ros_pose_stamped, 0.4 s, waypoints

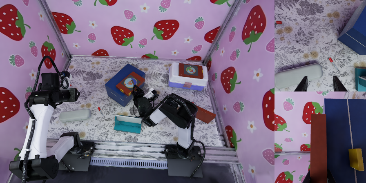R 343 -16 151, 95 31 -3, -3 -3 -100, 20. L 227 305 233, 60 -11 -80, -1 -99 13, 37. Camera -194 -42 911, 56 1 -83, 4 -100 1
right_pose: {position: {x: 0.3427, y: -0.0158, z: 0.1505}, orientation: {x: -0.587, y: 0.415, z: -0.414, w: 0.558}}
right_gripper: {position: 0.0198}
left_pose: {position: {x: 0.2271, y: 0.3048, z: 0.2326}, orientation: {x: 0.947, y: 0.016, z: 0.313, w: 0.062}}
left_gripper: {position: 0.0375}

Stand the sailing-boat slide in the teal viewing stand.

right_pose: {position: {x: 0.3276, y: -0.0250, z: 0.1959}, orientation: {x: -0.605, y: 0.379, z: -0.422, w: 0.559}}
right_gripper: {position: 0.0000}
left_pose: {position: {x: 0.2273, y: 0.3049, z: 0.2326}, orientation: {x: 0.947, y: 0.016, z: 0.314, w: 0.061}}
left_gripper: {position: 0.0380}
